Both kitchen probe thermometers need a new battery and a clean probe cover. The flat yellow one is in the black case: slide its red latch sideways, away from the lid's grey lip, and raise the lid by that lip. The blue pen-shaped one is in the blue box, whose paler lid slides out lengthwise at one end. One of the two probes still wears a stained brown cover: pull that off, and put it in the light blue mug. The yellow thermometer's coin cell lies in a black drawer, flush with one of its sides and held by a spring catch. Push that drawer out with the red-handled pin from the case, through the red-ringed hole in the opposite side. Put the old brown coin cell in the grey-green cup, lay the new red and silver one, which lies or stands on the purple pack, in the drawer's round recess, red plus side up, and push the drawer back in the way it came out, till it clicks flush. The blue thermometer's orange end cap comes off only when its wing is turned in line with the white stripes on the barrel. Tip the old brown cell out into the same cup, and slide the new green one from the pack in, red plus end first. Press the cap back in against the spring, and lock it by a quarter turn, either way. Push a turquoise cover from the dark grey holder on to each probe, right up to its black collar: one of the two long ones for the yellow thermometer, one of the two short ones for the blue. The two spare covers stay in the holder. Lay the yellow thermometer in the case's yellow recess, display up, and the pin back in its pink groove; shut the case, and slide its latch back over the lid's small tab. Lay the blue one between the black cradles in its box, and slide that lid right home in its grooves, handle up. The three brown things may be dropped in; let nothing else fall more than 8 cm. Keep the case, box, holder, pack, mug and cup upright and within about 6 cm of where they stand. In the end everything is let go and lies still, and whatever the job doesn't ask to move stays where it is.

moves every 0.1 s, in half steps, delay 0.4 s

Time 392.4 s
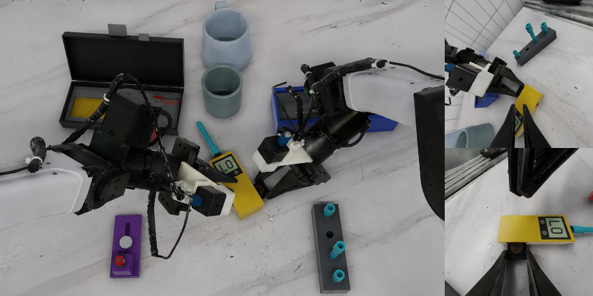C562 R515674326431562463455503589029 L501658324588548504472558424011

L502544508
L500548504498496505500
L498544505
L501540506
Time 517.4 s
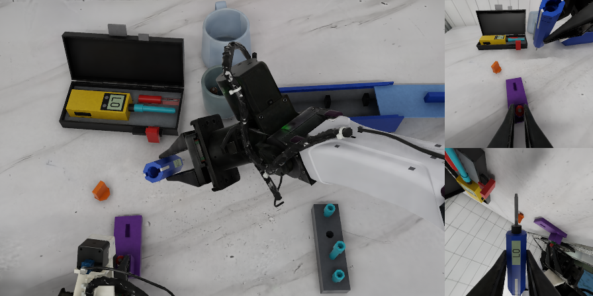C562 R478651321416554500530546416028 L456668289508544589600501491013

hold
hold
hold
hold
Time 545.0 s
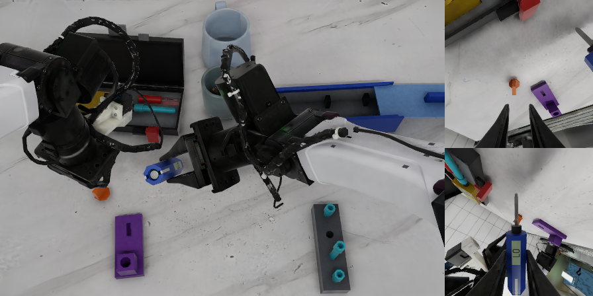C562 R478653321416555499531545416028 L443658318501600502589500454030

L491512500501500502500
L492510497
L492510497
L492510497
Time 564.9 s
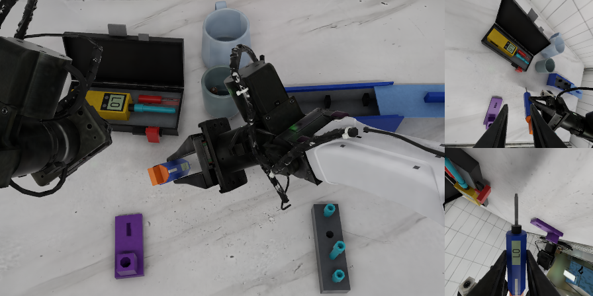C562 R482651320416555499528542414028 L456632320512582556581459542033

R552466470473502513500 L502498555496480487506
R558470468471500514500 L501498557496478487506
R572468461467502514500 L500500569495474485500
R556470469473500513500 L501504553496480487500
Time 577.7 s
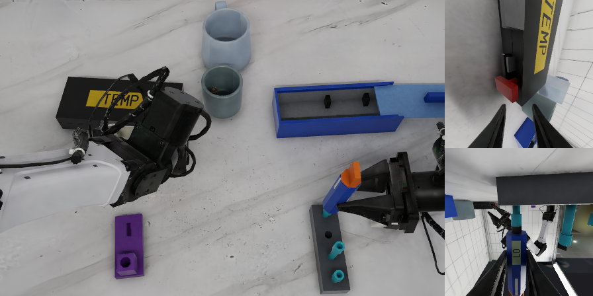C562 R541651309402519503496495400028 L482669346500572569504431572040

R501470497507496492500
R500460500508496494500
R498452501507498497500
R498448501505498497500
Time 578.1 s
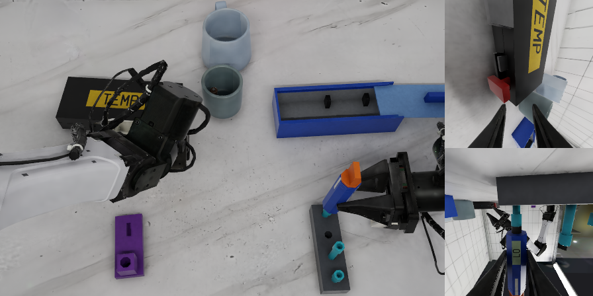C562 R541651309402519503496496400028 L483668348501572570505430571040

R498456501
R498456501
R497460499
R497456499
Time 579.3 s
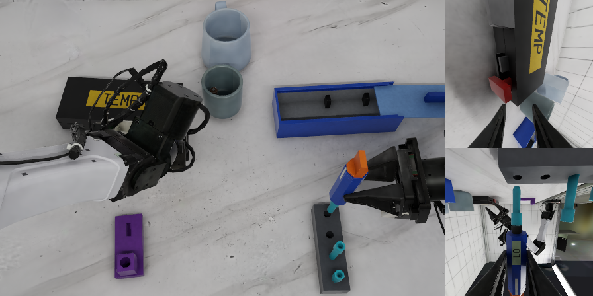C562 R541642309403523502498497400028 L483668348501572569506431572040

R496476502507500501500
R496478502507500501500
R496484502
R497492499
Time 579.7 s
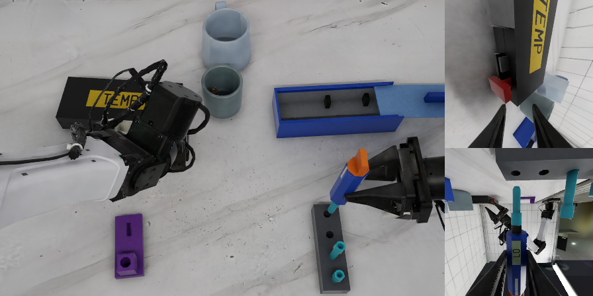C562 R541641309403523501498496400028 L483668348501572569506431572040

hold
hold
hold
hold
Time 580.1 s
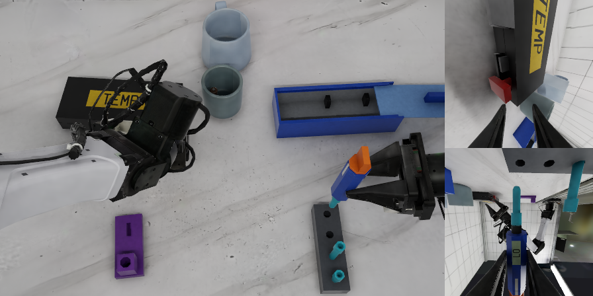C562 R541638309403524502498500400028 L483668348501572569506431572040

R499478503499500503500 L490498503
R498456505496500502500 L481498502
R500442509 L472500502
R500438509501500502500 L466500503
R499460503543488502500 L464500499
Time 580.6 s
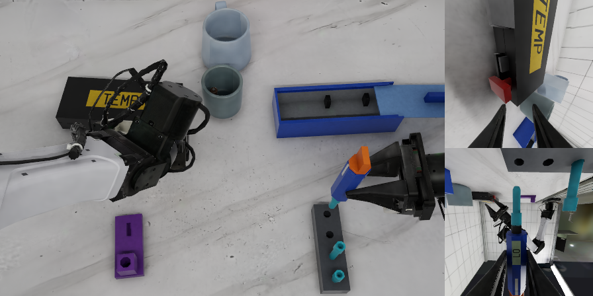C562 R541638309403524502498499400028 L483668348501572569506431572040

R499482498587476501500 L467496496
R498496496623466498500 L470490497504506498500
R499498498646462499500 L466486499504504498500
R500498500658460497500 L458488500
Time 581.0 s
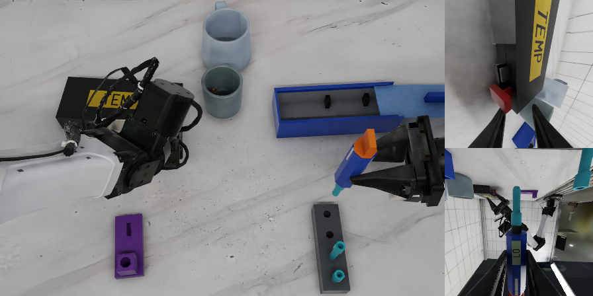C562 R541630311403524502499503400028 L479669349499573569504432573040

R500498500665458496500 L460488499
R500500500667456497500 L471486499
R500502500670456498500 L481486498
R501504502670456498500 L490486498
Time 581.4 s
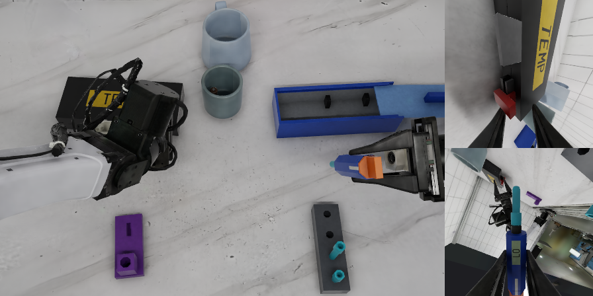C562 R541630310403524500513552416028 L475670349501573568505432573040

R501504502669456497500 L492486497
R502514517633456491500 L492486497
R503522534599460484500 L495486498
R505532551571462477500 L498488501
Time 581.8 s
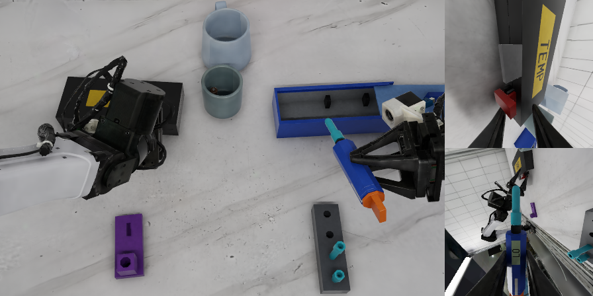C562 R542631311403526499526595481028 L471670349501574568505432573040

R507546556552464470500 L498494501
R507554556543466469500
R508554554539466466500
R511554555536466465500
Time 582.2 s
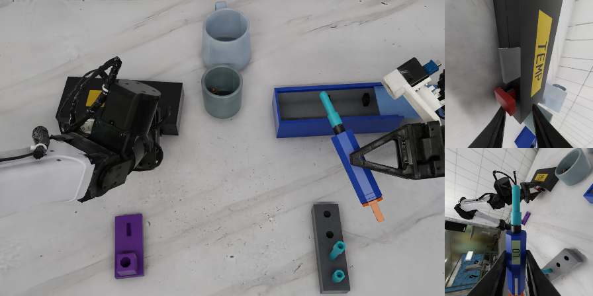C562 R542630316405530498526585545028 L471669348502573569505432573040

R512554557536468465500
R513556556535468466500
R513558556532468465500
R514558557534468464500
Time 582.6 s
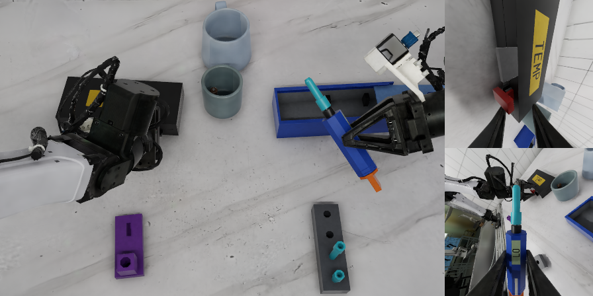C562 R541634327411544492527568568028 L471668348502572569506431572040

R515558559534468464500
R517558558534468464500
R517560563534468464500
R517560563532468465500
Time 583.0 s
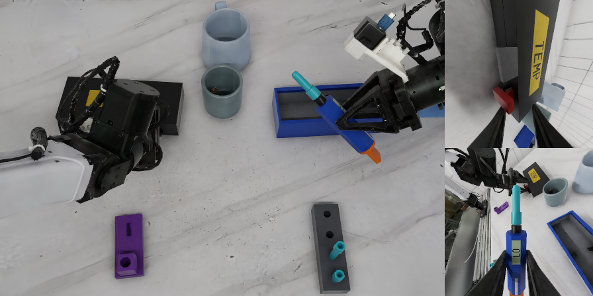C562 R542637337419558490525549584028 L471668348502572569506431572040

R517562563533468462500
R518560565534468464500
R519558562534470464500
R519550549525478473500
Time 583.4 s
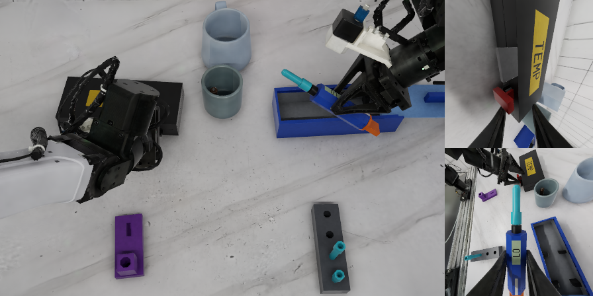C562 R542641347431571491517529594028 L471668348502572569506431572040

R519552544521482474500
R517552545520484477500
R514552549521484479500
R513548540516488483500
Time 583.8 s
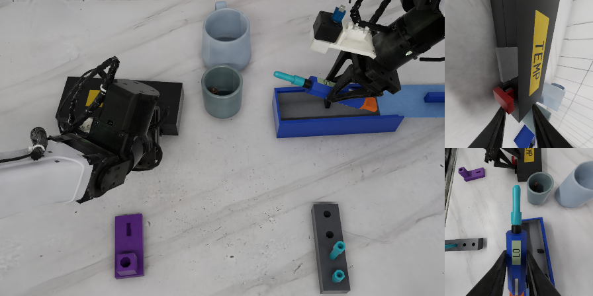C562 R542644355442582494506511599028 L471668348502572569505431572040

R513548532512492488500
R515546526509496491500
R514548524505498493500
R514554520503498492500
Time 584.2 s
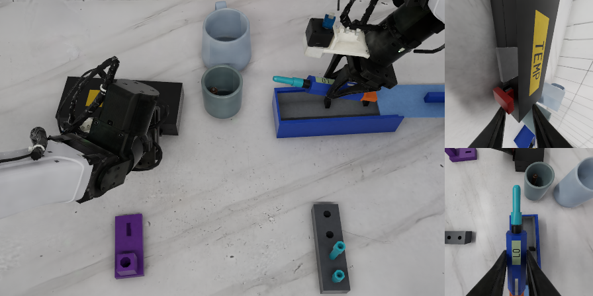C562 R542647359449586497499503600028 L471668348502572569505431572040

R515556517503498492500
R516558515501498493500
R515552513501500493500
R515544513501500493500
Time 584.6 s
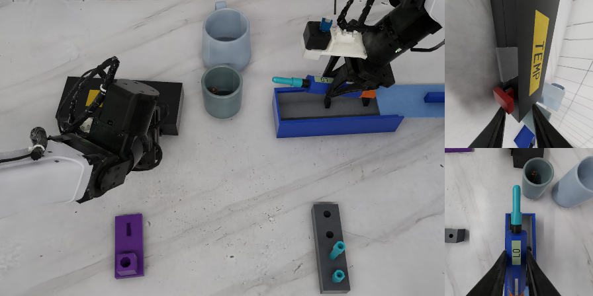C562 R542649361450587499497500600028 L471668348502572569505431572040

R515540513501500493500
R516536515501500493500
R516536515501500493500
R515536513501500493500
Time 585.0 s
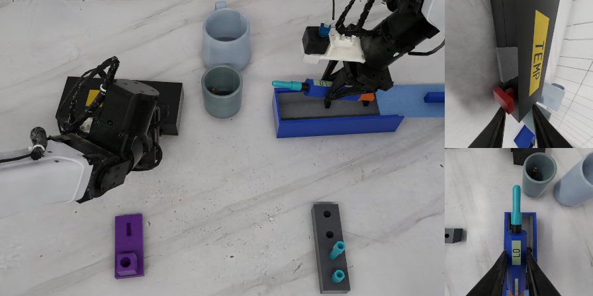C562 R542651361451587499497500600028 L471668348502572569505431572040

R512532512
R508524507
R504512505
R503504501
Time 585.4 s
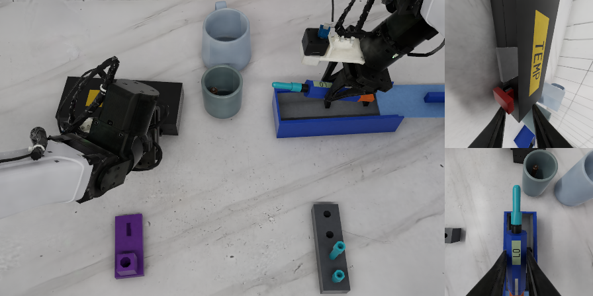C562 R543652361451587499497500600028 L471668348502572569505431572040

hold
hold
hold
hold
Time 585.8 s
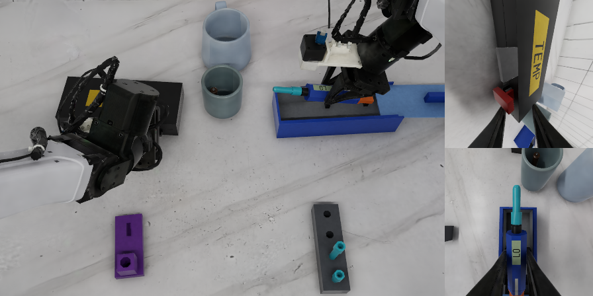C562 R544656362454589499496499600028 L471668348502572569505431572040

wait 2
R503510501 L503488488498498501500
R504522505 L506476475
R505532506 L507456454496498502508
R506538508 L509442440496500502508
R503530507 L513460449
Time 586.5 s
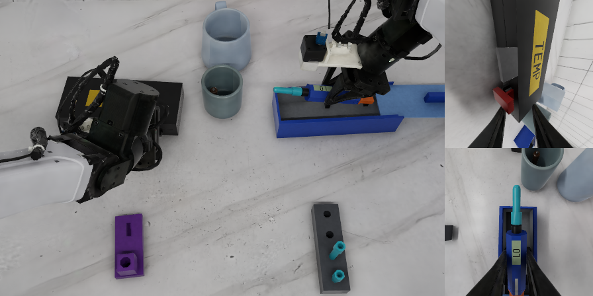C562 R544657362454589499496500600028 L471668348502572569505431572040

R501526506 L514466442494504501507
R499522507 L514472436490504503507
R498518505 L516480441490506503500
R498520505 L519468447493506499506
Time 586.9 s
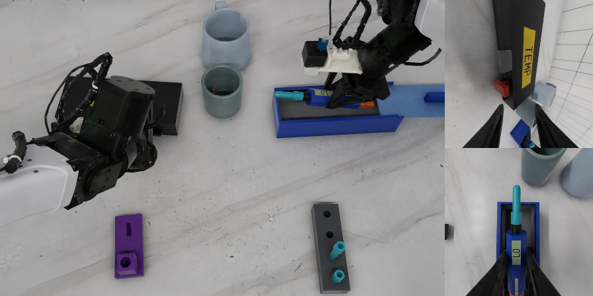C562 R545661362454589498497500600028 L469659344499571571503429571048

R498520505 L516470450493506499506
R499520503 L518480458493506499500
R499514503 L520488473495506498500
R499510503 L523498487496506497500
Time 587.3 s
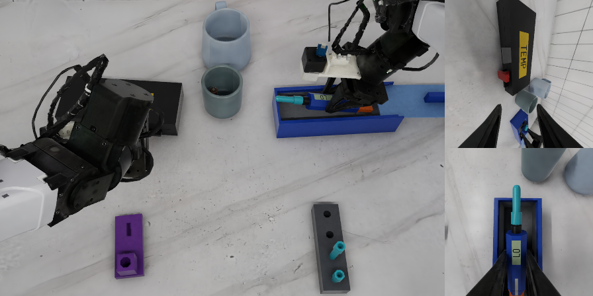C562 R545663363454589498496500600028 L469652337498571571503429571056

R508510503500500496500 L523502493496508497500
R519512502498500492500 L526500494496508497500
R528514502499500489500 L526500494496508497500
R532516502498500487500 L526500494496508497500
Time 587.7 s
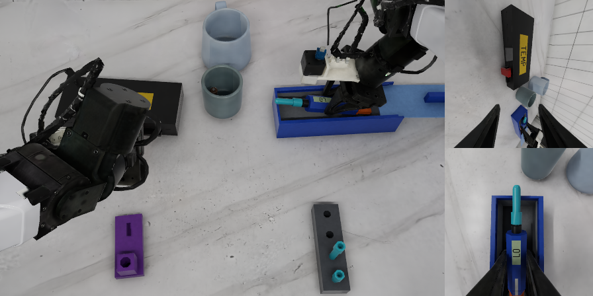C562 R545665363454589498496500600028 L469648333498571570503430571060

R532516502500500482500 L526500494498508496500
R527516500499500480500 L527498496498508496500
R520512499498500483500 L523498498498508496500
R518512500498500483500 L518498500498506496500
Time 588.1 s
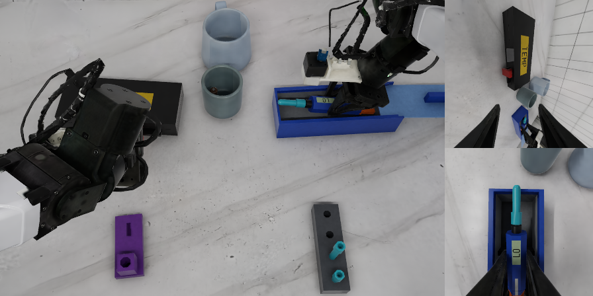C562 R548666363456590499497499600028 L468648332497571570503430572060

R516514501500500482500 L513502500
R518516500499500480500 L508506498
R514516502500502478500 L506506499
R509518500500500478500 L502506499
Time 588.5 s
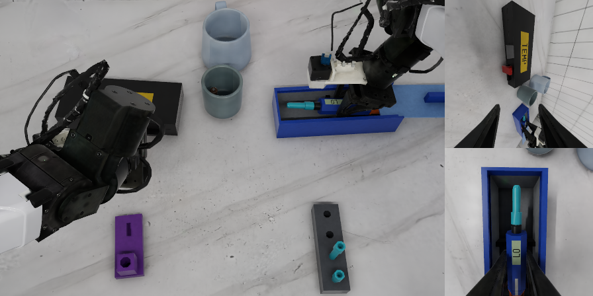C562 R552668364463593500497499600028 L470648332499571570504430571060

R500516500499500485500
R496512500500500491500
R496508502
R496508502
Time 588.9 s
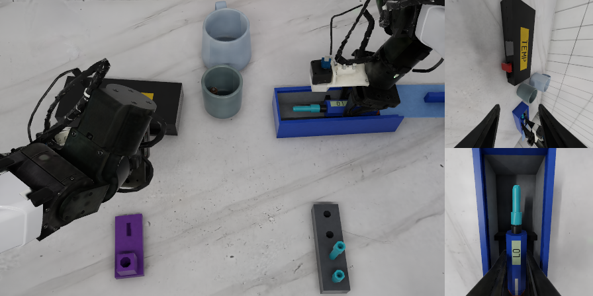C562 R555669364470595500497499600028 L471647332501572570505430572060

R496506502
R496504502
R496504500
R496504500
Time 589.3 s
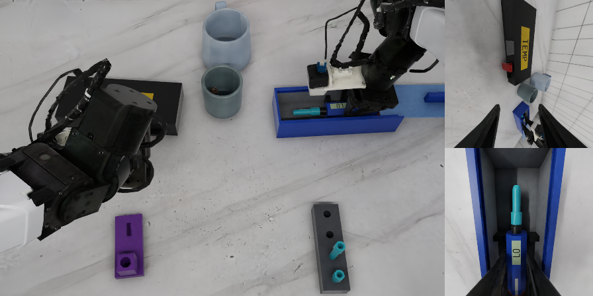C562 R555670364475597500496499600028 L472648332501572569505431572060

R496504500
R496504502
R496504502
R498500501
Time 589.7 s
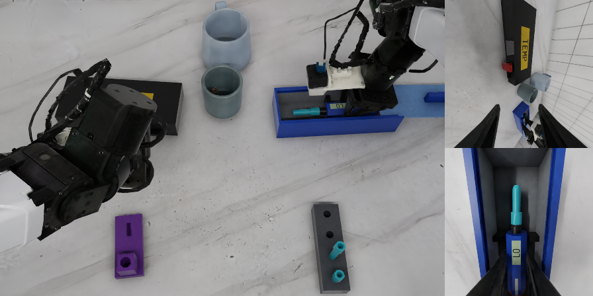C562 R555670364476597500497499600028 L472648332501572569505431572060

R500496500
R500496500500500500514
R500496500500500500507
hold
R504496498
R505482496
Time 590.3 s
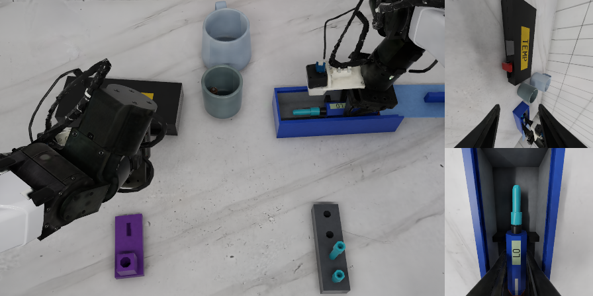C562 R555670364476597500497499600028 L472648332501572569505431572060

R505470496496500502500
R505454493
R505444493
R506428490496502502500
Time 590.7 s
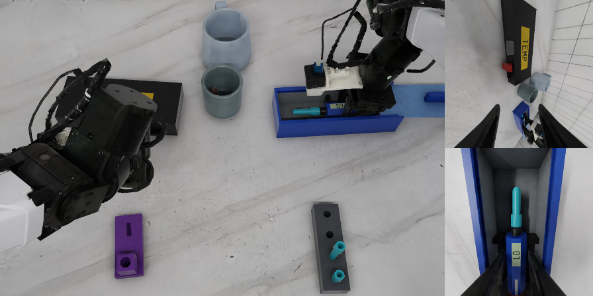C562 R554671364476597500497499600035 L472648332501572569505431572060

R506408490496504502500
R521412497499522503500
R538434495497538504500
R549464486493550503506
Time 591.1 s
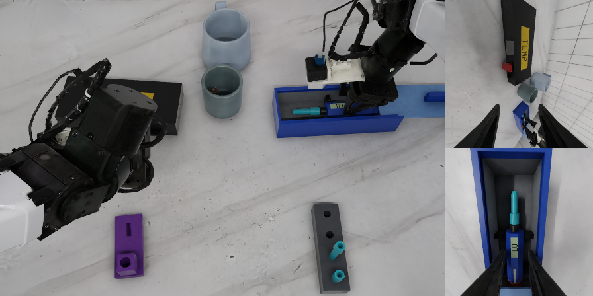C562 R554666364476597500497499600035 L472648332501572569505431572060

R557464490498556505506
R556458497504560505506
R554452507511560504500
R553452514512560503505
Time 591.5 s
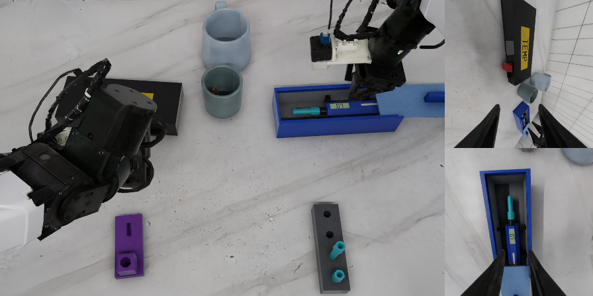C562 R556658365476597502506499600036 L472648332501572569505431572060

R553456514512560503500
R556460515512560501506
R557462513512560501500
R558460514512560501505
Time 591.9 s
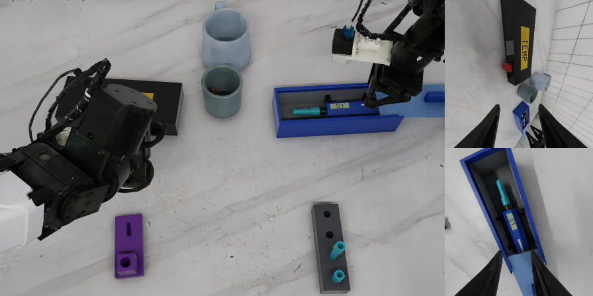C562 R564658363476597503530504595043 L472648332501572569505431572060

R559460512512560501500
R560458514513560500505
R559458512513560500500
R560458514513560500505
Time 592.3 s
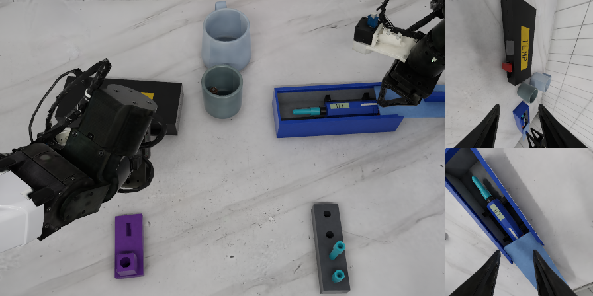C562 R571657363478597510556504583050 L472648332501572569505431572060

R560458514513560500500
R562460513513560500505
R561460511513560498500
R547460511513544498500
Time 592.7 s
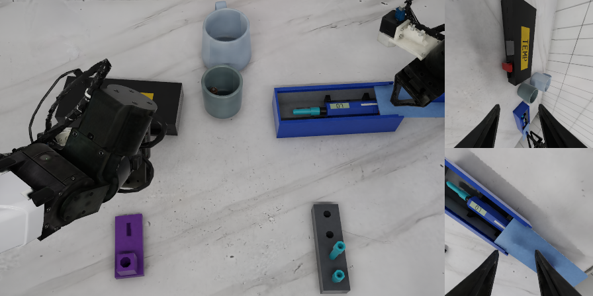C562 R579657362482597515577505563056 L472648332501572569505431572060

R543458511513540498500
R540458510513536498500
R539458508513536498500
R537458507513530496500
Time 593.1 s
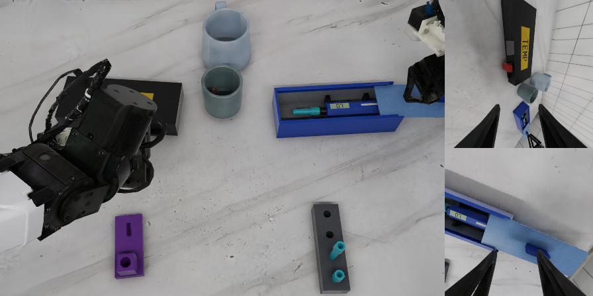C562 R587657362487597519592505539062 L472648331501572569505431572060

R534458506513526496507
R534458506513524496507
R535458508514524498500
R537458507514524498500
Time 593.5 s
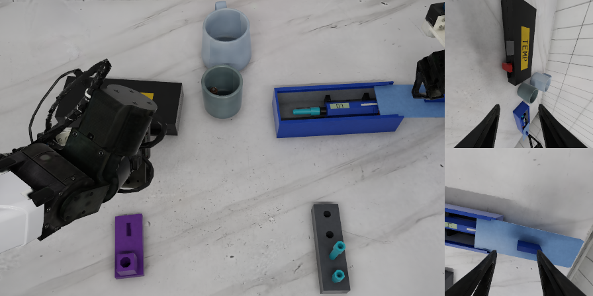C562 R591657362491597521598505521062 L472648331501572569505431572060

R529458506513518496500
R521458508513510496500
R517458507513506496500
R514458506513504496500
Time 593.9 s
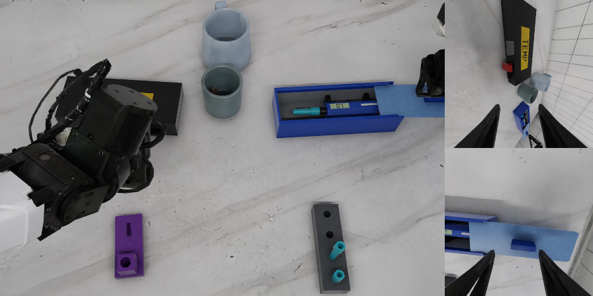C562 R594657362494597522599504510068 L472648332501572569505431572060

R514458506512504497500
R514458506512504497500
R512462507512502497500
R510474506508502498500
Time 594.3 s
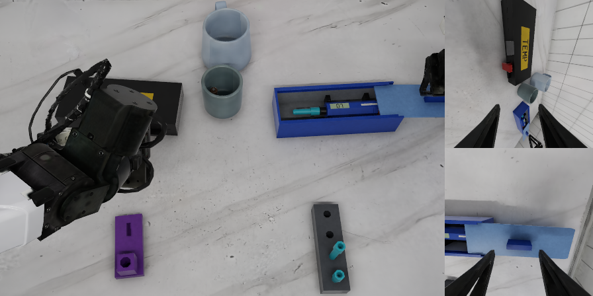C562 R596657361495597522600504506068 L472648332501572569505431572060

R504488505
hold
hold
hold
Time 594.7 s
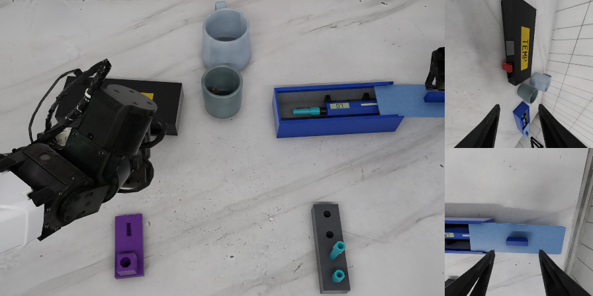C562 R597653362496596526600503504068 L472648332501572569505431572060

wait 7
R500504500
R500504500
R500504500
R500504500
R500506500
R499506498
R499506498
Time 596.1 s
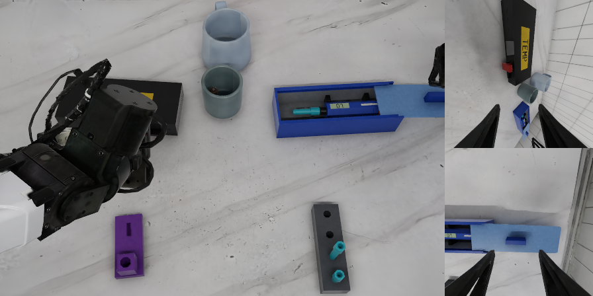C562 R597651362497596528600502504068 L472648332501572569505431572060

R499506498
R496526502500500500500
R495546504
R493558503
R491564500
R493554499
R493546499
R493532499
R495522498
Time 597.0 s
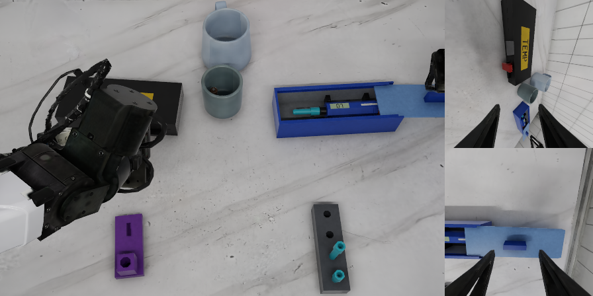C562 R597656363497596528600502504068 L472648332501572569505431572060

R495514498
R494512496
R477510493
R461512492
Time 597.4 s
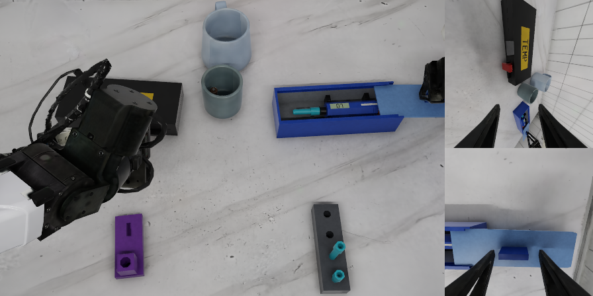C562 R597662362497596528600503503068 L472648332501572569505431572060

R447506492
R445500496
R445494496
R429492492500502500500
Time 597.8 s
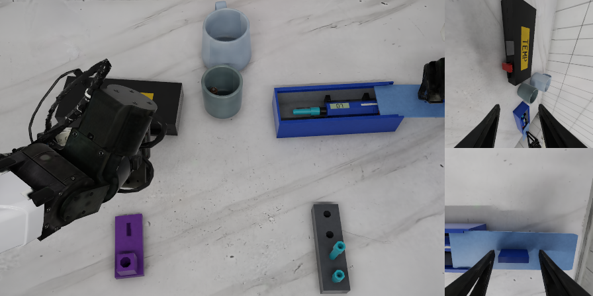C562 R596663363497596529600503503068 L472648332501572569505431572060

R407492487
R395494484
R416494483
R426492480
